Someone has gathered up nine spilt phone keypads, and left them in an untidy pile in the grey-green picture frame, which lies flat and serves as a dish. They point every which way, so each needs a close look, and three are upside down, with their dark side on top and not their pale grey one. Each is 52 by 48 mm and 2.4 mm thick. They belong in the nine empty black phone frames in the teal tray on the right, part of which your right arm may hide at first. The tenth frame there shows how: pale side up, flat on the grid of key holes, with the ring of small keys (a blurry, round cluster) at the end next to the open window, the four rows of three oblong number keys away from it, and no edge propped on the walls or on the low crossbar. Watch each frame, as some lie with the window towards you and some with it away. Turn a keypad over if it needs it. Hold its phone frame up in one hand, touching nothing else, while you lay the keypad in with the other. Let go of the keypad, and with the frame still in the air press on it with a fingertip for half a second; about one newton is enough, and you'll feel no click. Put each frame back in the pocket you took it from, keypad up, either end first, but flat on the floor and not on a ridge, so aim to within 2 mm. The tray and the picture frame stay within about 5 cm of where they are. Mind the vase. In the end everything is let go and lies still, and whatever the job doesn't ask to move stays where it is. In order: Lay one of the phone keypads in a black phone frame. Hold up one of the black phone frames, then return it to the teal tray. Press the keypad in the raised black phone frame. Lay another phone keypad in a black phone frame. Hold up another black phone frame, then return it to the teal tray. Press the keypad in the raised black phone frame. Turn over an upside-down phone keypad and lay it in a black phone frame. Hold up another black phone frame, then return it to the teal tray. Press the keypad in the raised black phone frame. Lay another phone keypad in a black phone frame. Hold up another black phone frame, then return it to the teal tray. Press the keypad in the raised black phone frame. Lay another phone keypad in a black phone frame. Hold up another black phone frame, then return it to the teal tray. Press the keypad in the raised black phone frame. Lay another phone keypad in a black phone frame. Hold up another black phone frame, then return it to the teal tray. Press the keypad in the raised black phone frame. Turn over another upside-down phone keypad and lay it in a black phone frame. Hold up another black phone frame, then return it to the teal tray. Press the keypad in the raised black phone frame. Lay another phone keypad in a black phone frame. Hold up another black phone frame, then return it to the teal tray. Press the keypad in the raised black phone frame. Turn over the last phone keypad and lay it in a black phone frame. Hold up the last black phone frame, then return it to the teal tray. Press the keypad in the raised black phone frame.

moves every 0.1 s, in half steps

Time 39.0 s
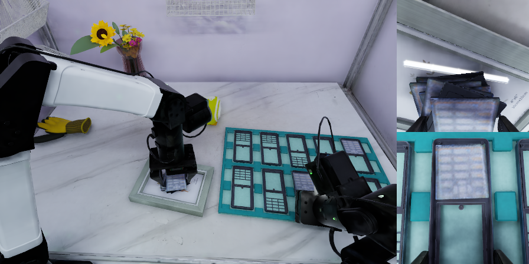C543 R560638333505584554599502488054 L480629350500600496598501519062

R502502497
R502502497
R502502497
R502502497
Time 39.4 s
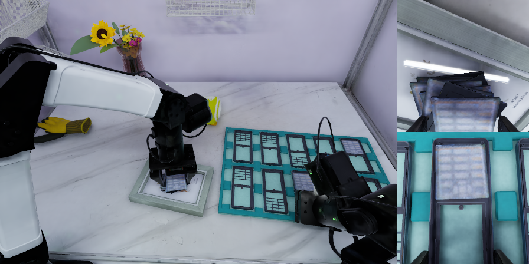C543 R560638333504584554599503487054 L480629349500600496598501519062

R502502497
R502502497
R502502497
R502502497
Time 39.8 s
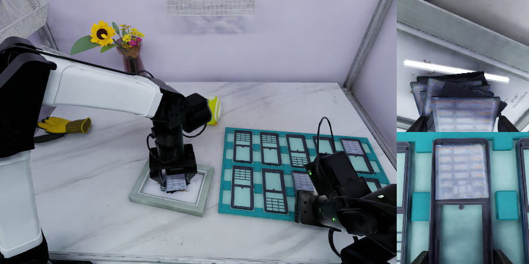C543 R560638333504584554599503487054 L480629349500600496598501519062

R502502497
R502502497
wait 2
R504494498501498498490 L502498501501502498481
R504486498 L502498501501502498481
R504478498504500498490 L502498501501502498489
